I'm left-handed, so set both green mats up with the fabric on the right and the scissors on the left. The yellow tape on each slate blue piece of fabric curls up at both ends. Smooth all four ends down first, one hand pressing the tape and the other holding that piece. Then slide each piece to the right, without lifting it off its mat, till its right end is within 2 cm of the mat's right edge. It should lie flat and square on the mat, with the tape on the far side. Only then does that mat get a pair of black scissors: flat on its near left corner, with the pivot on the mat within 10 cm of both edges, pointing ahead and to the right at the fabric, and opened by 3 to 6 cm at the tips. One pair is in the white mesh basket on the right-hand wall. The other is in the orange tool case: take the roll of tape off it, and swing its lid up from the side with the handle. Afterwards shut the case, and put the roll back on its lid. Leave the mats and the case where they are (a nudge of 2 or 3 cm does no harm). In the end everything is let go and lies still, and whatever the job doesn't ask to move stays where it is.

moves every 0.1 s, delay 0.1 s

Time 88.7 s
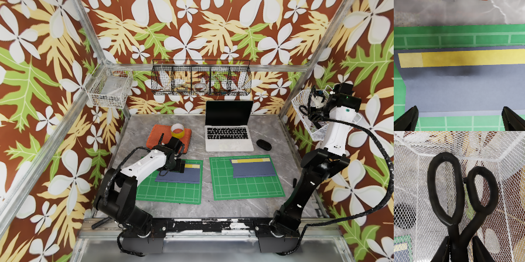C551 R651651396519585550598482493026 L469704348501598520600501493094

R501503498499500500475
R501503498499500500475
R501503498
R501503498
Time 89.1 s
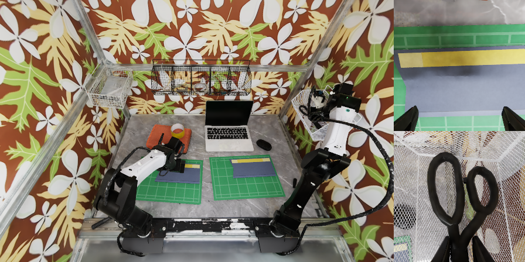C551 R651651396519584550598482493026 L469704348501598520600501493094

R501503498
R501503498
R501503498
R501503498
R500503498
R500495498501500499490
R499487497503501498490
R498478496505501497490
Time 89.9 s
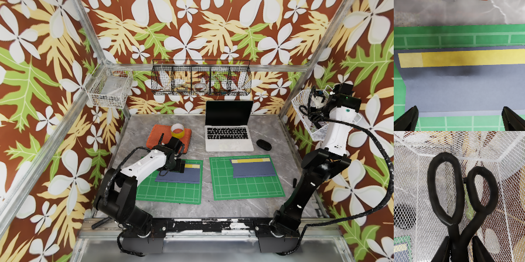C551 R651651396519584550598482493026 L469704348501598520600501493094

R496469496508500496490
R493458497511500494490
R490448499514500493490
R488442503517499492490
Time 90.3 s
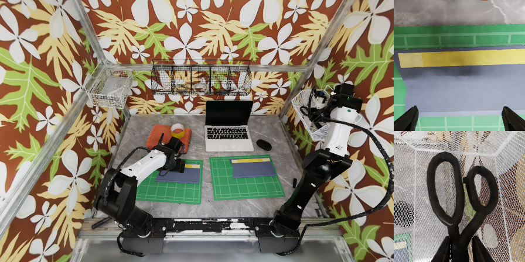C551 R651650394521584549598481491025 L469704348501598520600501493094

R486439505518498492490
R486438504518498492490
R487440503518498493490
R487445503516498493490
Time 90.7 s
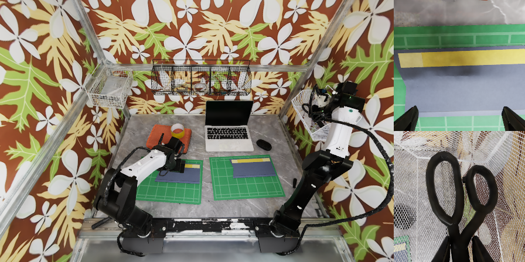C551 R652646394523582552597479490025 L469704348501598520600501493094

R487450503515498494490
R488453502514498495490
R488454502514498495490
R488454502514498495490
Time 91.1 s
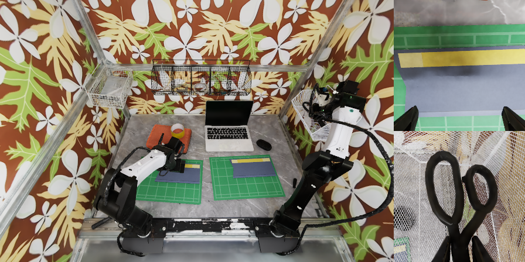C551 R651644394524581554597478489025 L469704348501598520600501493094

R488454503514498495490
R489458502513498495490
R494469502510499496490
R498486502505500498490
